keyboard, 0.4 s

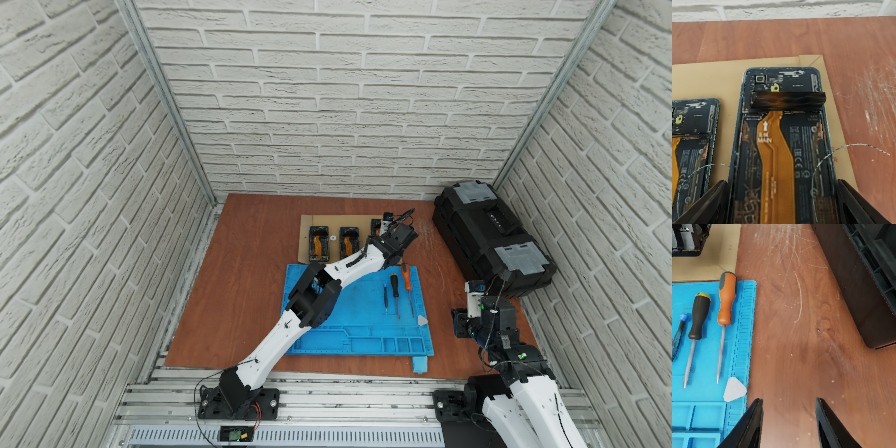R 368 776 329, 0 70 71, 100 0 -1, 40. L 182 829 611, 4 65 76, 100 1 -6, 77. Camera 894, 1 77 64, 100 -2 0

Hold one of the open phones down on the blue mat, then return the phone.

L> a5 r8 s28 e12 x41
